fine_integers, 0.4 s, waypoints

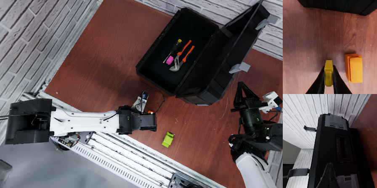R 434 -245 228, 83 56 -2, -2 0 -100, 0. L 203 57 28, 37 1 -93, 0 -100 -2, 15. Camera 143 3 754, 20 10 -97, 44 -90 -1
43391,-24473,22751,-14433,7777,-7553,0,20314,5736,2849,-30691,127,-5913,1462

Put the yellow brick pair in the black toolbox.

43378,-24470,22756,-14440,7772,-7552,0,20383,5477,7332,-30756,132,-5811,0
